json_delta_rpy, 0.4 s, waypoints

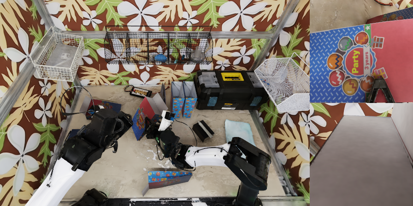R 336 80 194, 90 43 -9, 29 -74 -60, 44. L 258 187 294, 76 -23 -61, 33 -67 67, 79. Camera -107 68 878, 62 -1 -78, -1 -100 0

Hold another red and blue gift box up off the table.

{"right": {"position": {"x": -9.4, "y": -89.2, "z": 16.7}, "rotation": {"roll": 25.8, "pitch": 13.4, "yaw": -3.7}, "grip": 0.42}, "left": {"position": {"x": -39.8, "y": -61.5, "z": -59.0}, "rotation": {"roll": -28.0, "pitch": -12.7, "yaw": 10.8}, "grip": 0.84}}
